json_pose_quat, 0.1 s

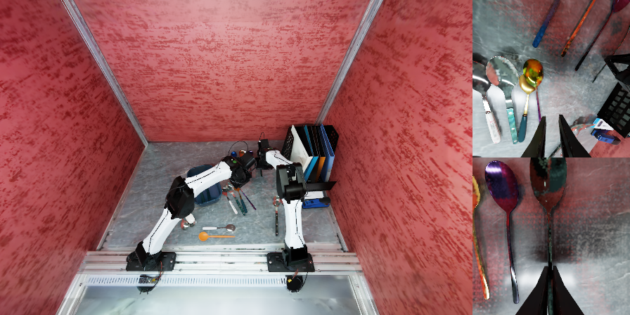R 519 -221 25, 35 3 -94, -1 -100 -3, 6. L 365 -103 87, 24 -22 -95, 51 -80 31, 17. Camera -131 -58 901, 64 -1 -77, 0 -100 1
{"right": {"position": [0.519, -0.221, 0.025], "rotation": [0.015, -0.984, 0.006, -0.177], "gripper": 0.006}, "left": {"position": [0.365, -0.103, 0.087], "rotation": [0.140, 0.944, 0.285, 0.085], "gripper": 0.017}}

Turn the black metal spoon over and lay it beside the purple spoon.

{"right": {"position": [0.516, -0.223, 0.015], "rotation": [0.002, -0.985, 0.000, -0.172], "gripper": 0.022}, "left": {"position": [0.354, -0.093, 0.058], "rotation": [0.088, 0.944, 0.311, 0.064], "gripper": 0.016}}
